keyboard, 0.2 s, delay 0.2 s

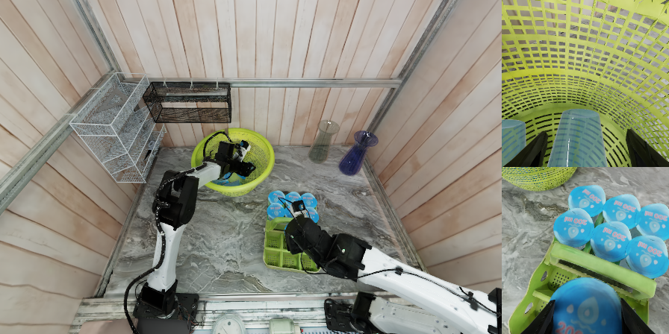R 147 653 260, -15 77 62, 97 0 24, 57. L -17 740 619, 58 62 53, 76 -17 -63, 75. Camera 799, 0 77 64, 100 0 0

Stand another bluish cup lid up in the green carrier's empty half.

R> f12 x41 L> d1 r5 w2 i1 x75
